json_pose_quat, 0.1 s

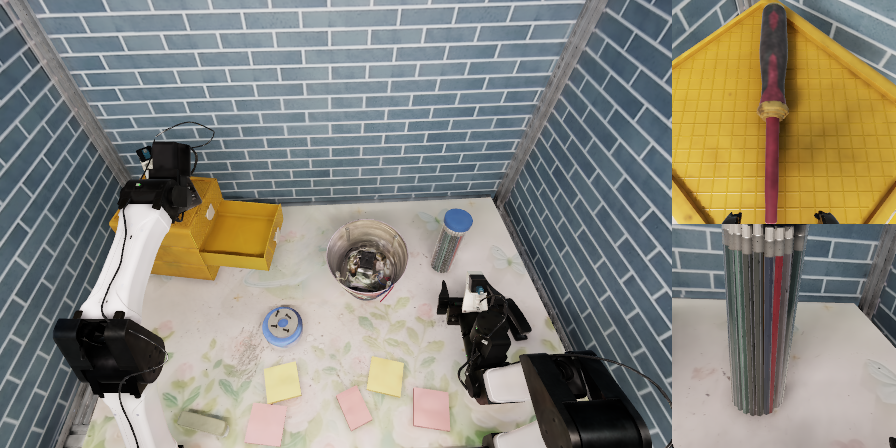R 362 -326 114, 98 -14 -16, -12 -99 11, 93. L 523 353 280, 61 43 -66, 57 -82 -1, 36. Camera -57 -2 861, 65 -2 -76, -5 -100 -1
{"right": {"position": [0.362, -0.326, 0.114], "rotation": [0.082, 0.762, -0.013, 0.642], "gripper": 0.093}, "left": {"position": [0.523, 0.353, 0.280], "rotation": [0.127, -0.870, -0.272, -0.392], "gripper": 0.036}}

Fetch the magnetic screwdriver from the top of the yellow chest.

{"left": {"position": [0.523, 0.354, 0.280], "rotation": [0.127, -0.869, -0.273, -0.392]}}
